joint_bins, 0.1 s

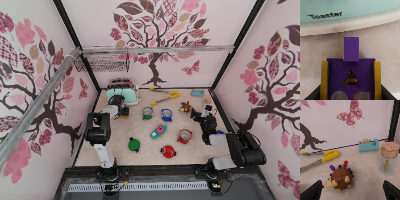R joints 4 83 17 57 5 11, 376 -297 140, 99 -4 -16, -7 -98 -18, 95. L joints -2 108 68 -22 3 4, 438 286 46, 47 -5 -88, -11 -99 0, 66. Camera -139 68 879, 65 0 -76, -2 -100 -1

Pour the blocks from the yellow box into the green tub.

131 130 143 109 111 154 255 125 112 113 146 129 120 67
